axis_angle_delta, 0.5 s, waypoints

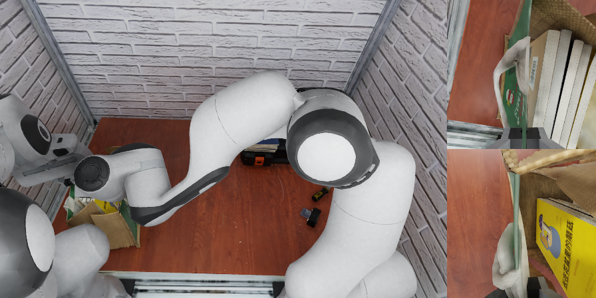R 261 244 225, 40 14 -91, -9 99 11, 5. L 272 403 244, -14 -20 -97, 29 -94 15, 3. Camera -115 -40 891, 63 -1 -78, 1 -100 3

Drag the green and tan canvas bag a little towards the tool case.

right position: 0.4 -1.6 2.0; rotation: -0.76 -0.54 -0.36 0.5; gripper: 0.0
left position: 0.0 0.1 -0.1; rotation: 0.94 0.33 -0.04 3.0; gripper: 0.0
